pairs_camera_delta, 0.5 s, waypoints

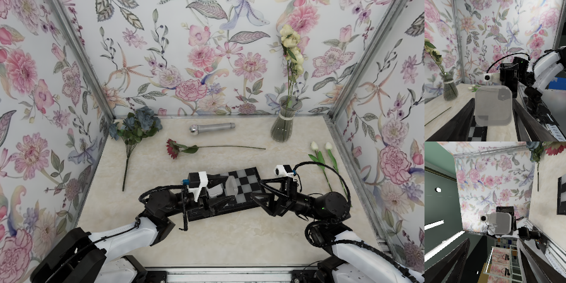R 135 139 671, -95 -31 4, -18 64 75, 77. L 44 134 673, 95 -30 -4, 21 75 -62, 59. Camera 880, -1 -63 -78

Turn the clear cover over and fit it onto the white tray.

R: position x=+13 y=+13 z=+0 rotation rx=-1.3 ry=-0.9 rz=-1.3 grip=+1 | L: position x=-9 y=+3 z=+58 rotation rx=-10.7 ry=-18.0 rz=+15.9 grip=-5
